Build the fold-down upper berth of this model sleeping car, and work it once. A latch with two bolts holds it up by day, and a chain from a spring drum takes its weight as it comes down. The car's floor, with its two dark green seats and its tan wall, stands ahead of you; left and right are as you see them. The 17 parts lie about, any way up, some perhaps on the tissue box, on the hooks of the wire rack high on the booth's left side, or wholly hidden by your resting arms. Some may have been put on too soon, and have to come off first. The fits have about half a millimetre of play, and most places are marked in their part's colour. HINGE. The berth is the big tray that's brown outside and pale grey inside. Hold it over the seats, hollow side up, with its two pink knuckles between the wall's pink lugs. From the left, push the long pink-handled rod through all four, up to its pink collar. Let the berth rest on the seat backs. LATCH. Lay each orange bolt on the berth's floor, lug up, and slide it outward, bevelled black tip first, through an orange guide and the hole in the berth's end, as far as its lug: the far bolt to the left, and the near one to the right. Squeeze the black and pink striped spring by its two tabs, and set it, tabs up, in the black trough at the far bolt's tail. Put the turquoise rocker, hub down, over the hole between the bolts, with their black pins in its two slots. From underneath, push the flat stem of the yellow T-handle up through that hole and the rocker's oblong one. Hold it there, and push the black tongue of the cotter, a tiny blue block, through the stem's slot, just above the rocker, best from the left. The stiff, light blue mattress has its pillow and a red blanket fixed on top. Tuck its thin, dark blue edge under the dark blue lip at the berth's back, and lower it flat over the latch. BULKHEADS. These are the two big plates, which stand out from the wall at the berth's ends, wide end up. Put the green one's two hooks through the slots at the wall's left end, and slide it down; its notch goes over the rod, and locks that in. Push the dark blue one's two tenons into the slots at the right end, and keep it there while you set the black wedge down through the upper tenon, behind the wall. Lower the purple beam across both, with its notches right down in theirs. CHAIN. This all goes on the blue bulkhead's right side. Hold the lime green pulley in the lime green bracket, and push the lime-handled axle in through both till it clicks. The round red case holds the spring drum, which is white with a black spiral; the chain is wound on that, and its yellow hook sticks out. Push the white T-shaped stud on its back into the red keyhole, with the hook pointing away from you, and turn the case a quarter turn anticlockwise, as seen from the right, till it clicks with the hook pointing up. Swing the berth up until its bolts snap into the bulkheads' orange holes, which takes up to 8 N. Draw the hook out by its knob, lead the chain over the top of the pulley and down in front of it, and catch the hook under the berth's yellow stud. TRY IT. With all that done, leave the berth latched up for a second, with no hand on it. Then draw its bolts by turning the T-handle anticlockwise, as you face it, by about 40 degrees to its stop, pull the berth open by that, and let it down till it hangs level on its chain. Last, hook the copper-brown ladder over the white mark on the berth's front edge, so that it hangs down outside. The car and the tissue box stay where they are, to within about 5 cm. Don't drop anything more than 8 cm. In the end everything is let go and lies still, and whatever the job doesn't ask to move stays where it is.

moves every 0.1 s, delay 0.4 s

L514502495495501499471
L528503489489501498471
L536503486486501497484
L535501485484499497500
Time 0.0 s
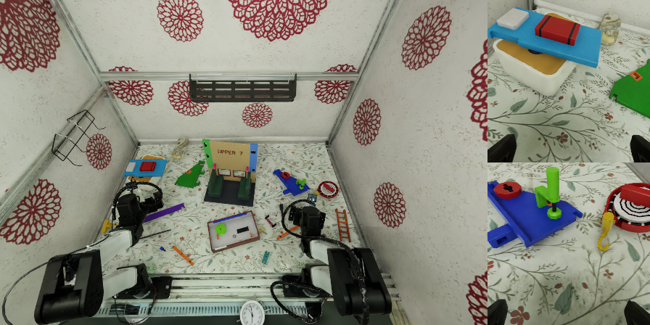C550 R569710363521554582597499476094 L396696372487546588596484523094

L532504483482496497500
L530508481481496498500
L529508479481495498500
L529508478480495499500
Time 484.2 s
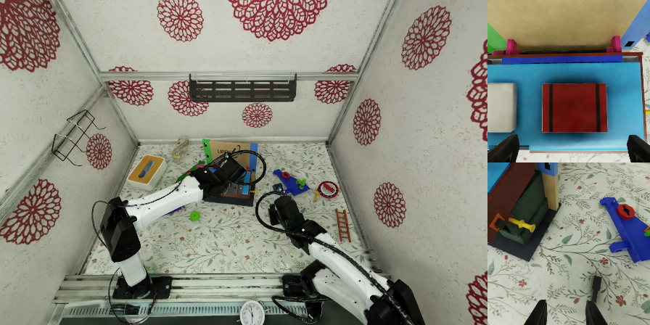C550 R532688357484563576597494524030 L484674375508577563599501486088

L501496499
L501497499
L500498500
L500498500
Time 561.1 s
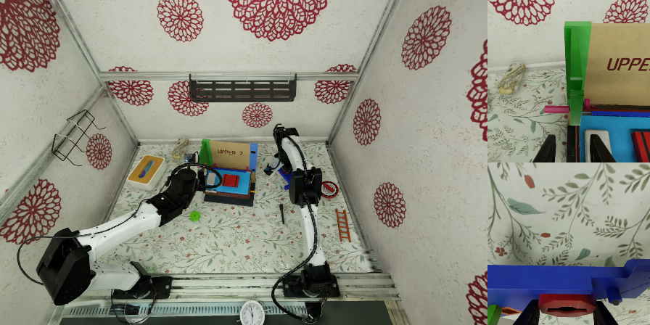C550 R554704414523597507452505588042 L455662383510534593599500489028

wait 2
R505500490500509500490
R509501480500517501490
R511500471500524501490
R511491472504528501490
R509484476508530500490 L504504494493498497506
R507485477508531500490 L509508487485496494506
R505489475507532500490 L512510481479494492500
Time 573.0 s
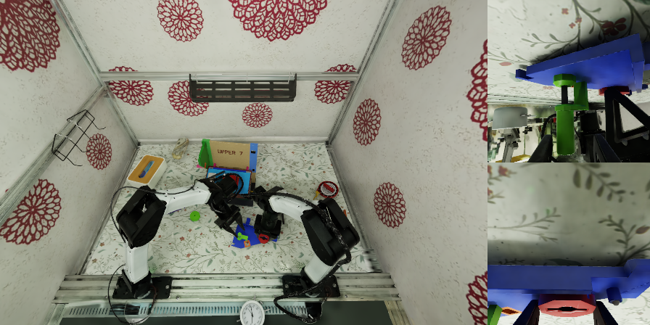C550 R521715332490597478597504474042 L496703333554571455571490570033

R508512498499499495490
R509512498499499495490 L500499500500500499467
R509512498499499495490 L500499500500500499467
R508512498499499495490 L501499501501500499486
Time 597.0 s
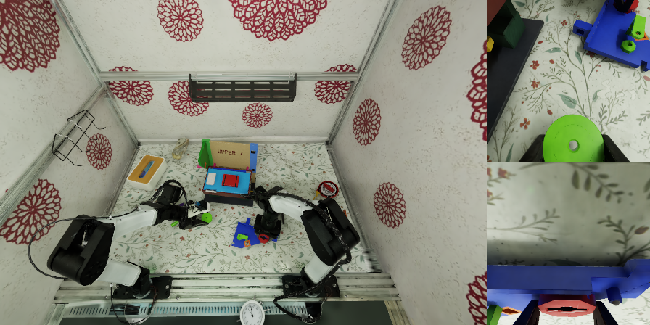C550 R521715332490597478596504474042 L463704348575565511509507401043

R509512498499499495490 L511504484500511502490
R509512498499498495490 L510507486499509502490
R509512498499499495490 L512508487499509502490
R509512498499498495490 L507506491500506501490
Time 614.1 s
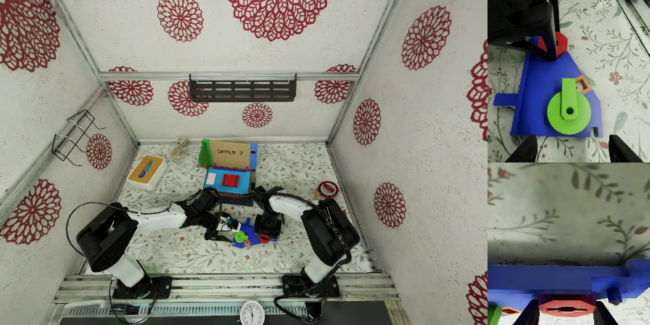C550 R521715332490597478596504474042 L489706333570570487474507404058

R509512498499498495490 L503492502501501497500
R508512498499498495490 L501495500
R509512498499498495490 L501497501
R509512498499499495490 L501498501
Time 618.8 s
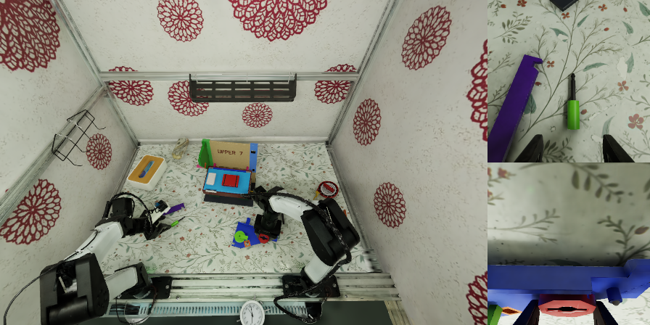C550 R521715332490597478596504474042 L419707346550575543564501423048

R509512498499498495490 L501502498
R509512498499498495490 L501502498
R509512498499498495490 L501502498
R509512498499498495490 L501501499
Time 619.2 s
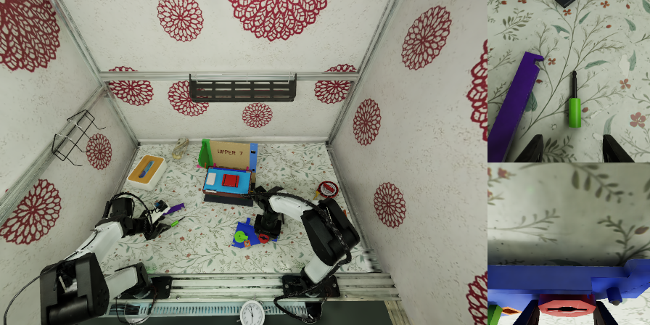C550 R521715332490597478596504474042 L418707346550576543564501424048

R508512498499498495490
R509512498499498495490
R509512498499498495490
R509512498499499495490 L506508504
R509512498499498495490 L510515508
R509512498499498495490 L511518510
R509512498499498495490 L508514513
R508512498499498495490 L505508516503499501500
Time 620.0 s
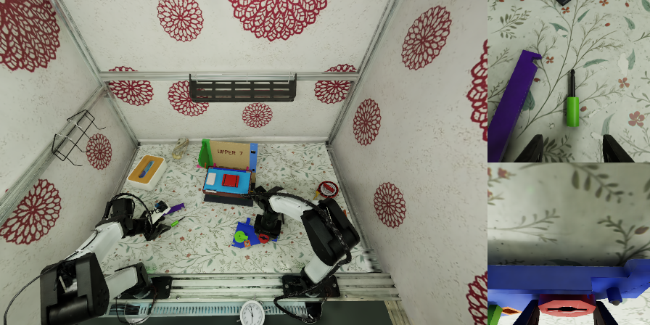C550 R521715332490597478596504474042 L419708345550576542565500424048

R509512498499498495490 L504506516503499501500
R509512498499498495490 L504505513503499501500
R509512498499499495490 L503504511503499501500
R508512498499498495490 L503504510
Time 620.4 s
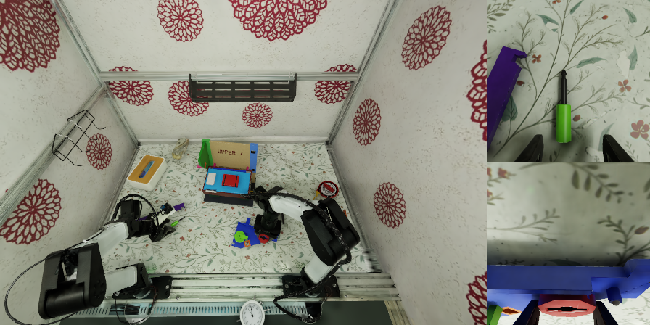C550 R521715332490597478596504474042 L422714346551577539563498423048

R509512498499498495490 L504505509
R509512498499499495490 L504506509
R509512498499499495490 L503503507
R509512498499498495490 L501501506
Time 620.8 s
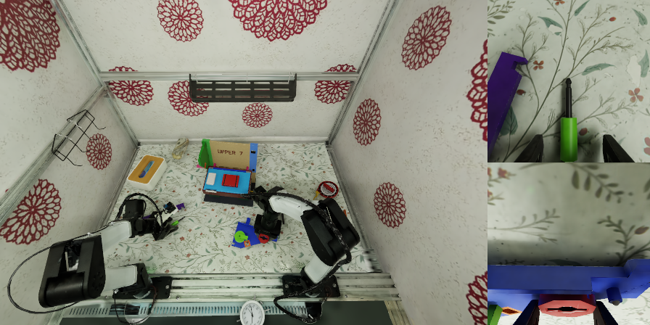C550 R521715332490597478596504474042 L423716348551576540563499423048

R509512498499498495490 L501498505
R508512498499498495490 L501499504
R508512498499498495490 L501499503
R509512498499498495490 L501499503
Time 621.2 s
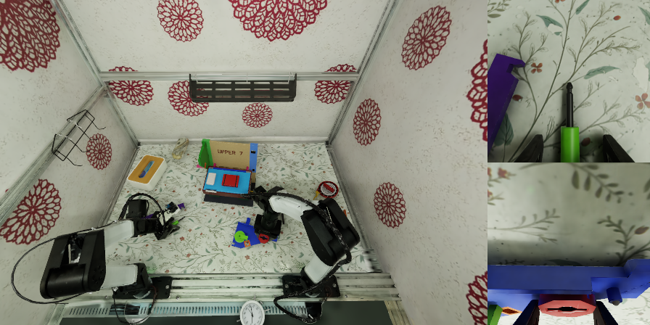C550 R521715332490597478596504474042 L424718349550576540564499423048

R509512498499499495490 L501499502
R509512498499499495490
R509512498499498495490
R509512498499499495490
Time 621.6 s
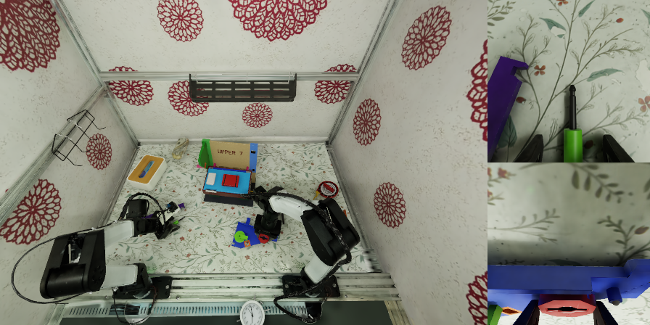C550 R521715332490597478596504474042 L425718350550576541564500423048

R509512498499498495490
R509512498499498495490 L500500500500500500460
R509512498499498495490 L500500500500500500460
R509512498499498495490 L500500500500500500473
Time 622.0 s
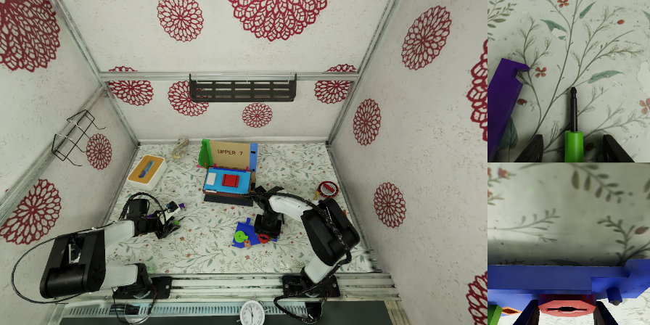C550 R521715332490597478596504474042 L425718350550576542564500423048

R508512498499498495490 L500500500500500500487
R508512498499498495490 L500500500500500500488
R509512498499498495490 L500500500500500500488
R509512498499499495490
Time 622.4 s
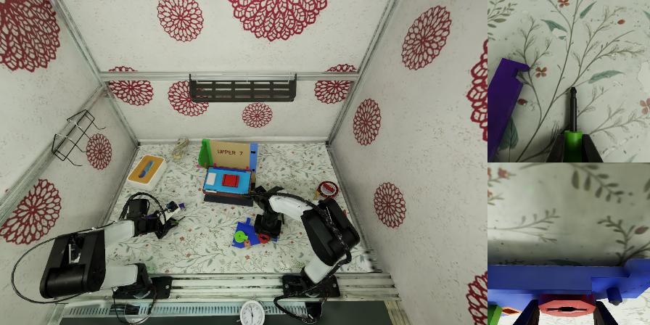C550 R521715332490597478596504474042 L425718350550576542564500423013

R509512498499499495490
R509512498499498495490
R509512498499498495490
R509512498499498495490
R509512498499498495490
R509512498499498495490
R509512498499498495490
R509512498499498495490 L500489500
R509512498499498495490 L500477500
R508512498499498495490 L500467500
R508512498499498495490 L500460502
R509512498499498495490 L500473500
R509512498499499495490 L501488496496500499490
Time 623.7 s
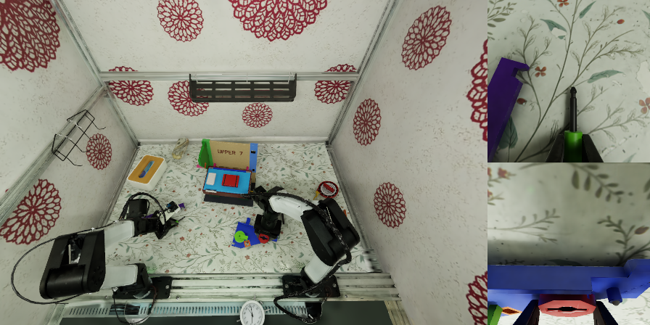C550 R521715332490597478596504474042 L425717350550576541564500423014

R509512498499499495490 L501498494496500499490
R509512498499498495490 L501498497
R509512498499498495490 L500497500
R509512498499498495490 L500496501
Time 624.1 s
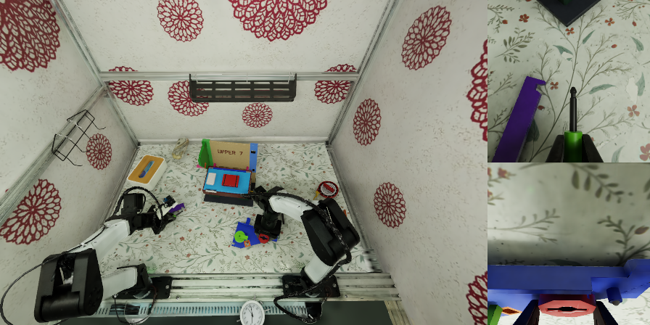C550 R521715332490597478596504474042 L424707352549575544564503423014

R509512498499498495490 L500496502
R509512498499498495490 L500495503
R508512498499498495490 L500496503
R508512498499498495490 L500497502
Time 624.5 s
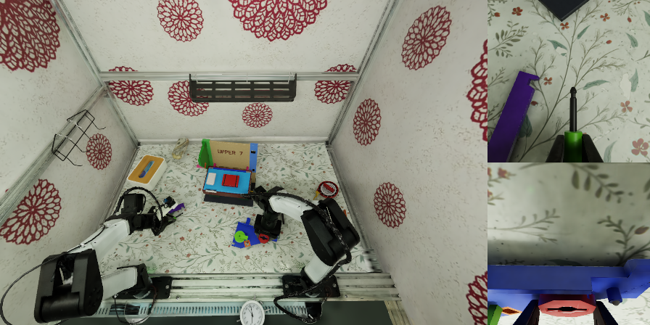C550 R521715332490597478596504474042 L425708350549576542564500423014

R509512498499498495490
R509512498499499495490
R509512498499499495490 L514497494496497499490
R509512498499498495490 L527495488491493499490
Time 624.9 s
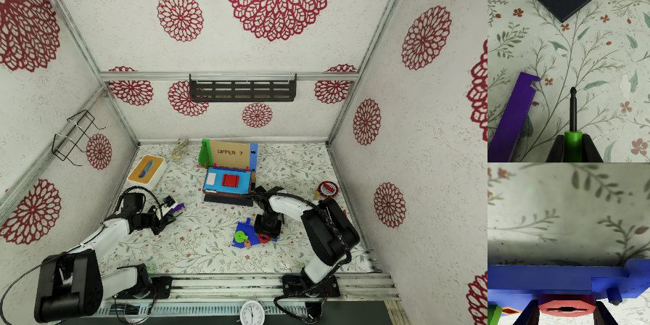C550 R521715332490597478596504474042 L425707350549576542564500423014

R509512498499498495490 L535495483488490500490
R508512498499498495490 L533497482484485500490
R509512498499498495490 L530500483481481501490
R509512498499498495490 L523500487482480502490
R509512498499499495490 L523498489482479503490
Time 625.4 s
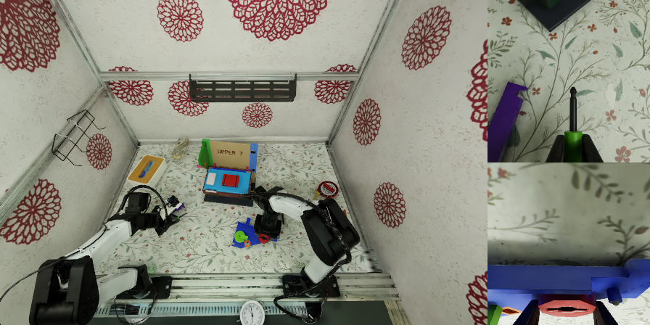C550 R521715332490597478596504474042 L431705348551577539563498423013

R509512498499498495490 L524498488481477503490
R509512498499498495490 L519501491484480503490
R509512498499498495490 L520501491482479503490
R509512498499498495490 L522500490480478504490
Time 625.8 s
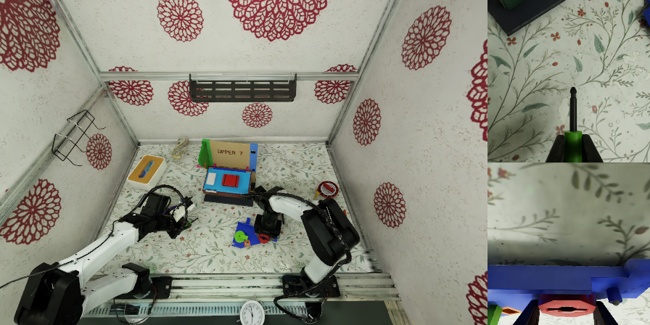C550 R521715332490597478596504474042 L444703342548582530569485429014

R508512498499498495490 L529497488479478504490
R508512498499498495490 L530496488478478504490
R509512498499498495490 L526497488477477504490
R509512498499499495490 L524499489477476505490
